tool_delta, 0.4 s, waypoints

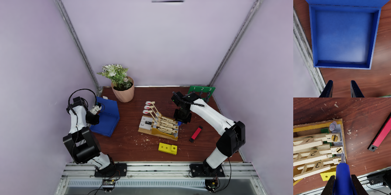R 219 721 386, 3 100 3, 93 -2 -37, 23. L -369 742 401, 6 98 19, 95 0 -30, 24. Camera 884, -1 77 64, 100 1 0

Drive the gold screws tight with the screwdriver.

R498489498501498387489 L500500500500500500501
